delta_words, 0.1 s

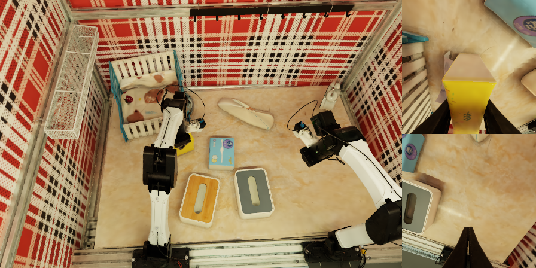R 383 940 459, -11 97 21, 89 0 46, 0. L -89 1031 575, -1 100 0, 44 0 -90, 44. Camera 1107, 0 86 51, 100 0 0

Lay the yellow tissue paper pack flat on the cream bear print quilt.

R right 0 tipaway 0 L down 2 tipnear 1 close 8
